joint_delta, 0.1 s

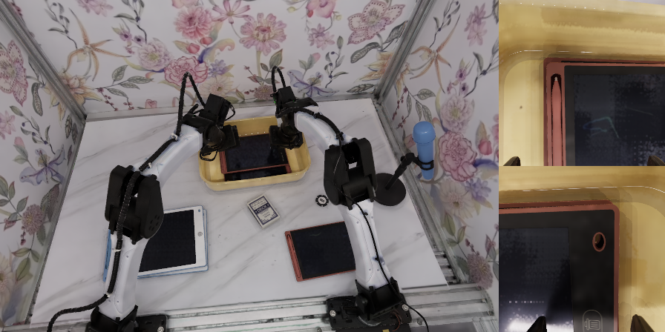R joints 16 142 124 -56 -3 15, 522 -153 35, 25 12 -96, 1 -99 -12, 49. L joints -29 136 119 -45 -3 -35, 509 35 87, 46 -18 -87, 5 -97 23, 76. Camera -84 -14 847, 55 -3 -84, -8 -100 -2

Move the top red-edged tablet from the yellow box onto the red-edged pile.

R503477496503516488501 L493515501489459513501
